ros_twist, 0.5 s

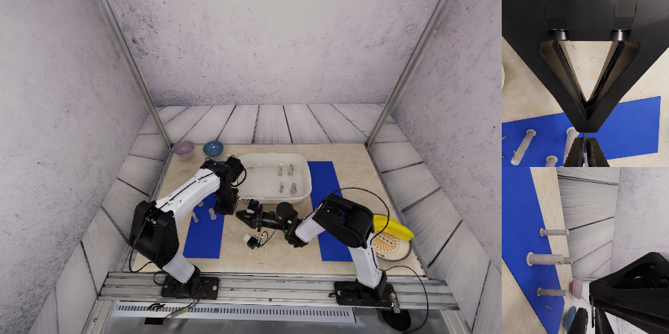R 233 137 124, 18 98 -2, 2 2 100, 5. L 242 172 135, -1 -7 -100, -98 18 0, 2. Camera -157 50 862, 65 6 -76, 4 -100 -4

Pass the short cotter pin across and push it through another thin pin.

right_twist: {linear: {x: 0.000, y: 0.000, z: 0.001}, angular: {x: 0.00, y: 0.00, z: 0.00}}
right_gripper: {position: 0.000}
left_twist: {linear: {x: 0.000, y: 0.000, z: 0.000}, angular: {x: 0.00, y: 0.00, z: 0.00}}
left_gripper: {position: 0.015}
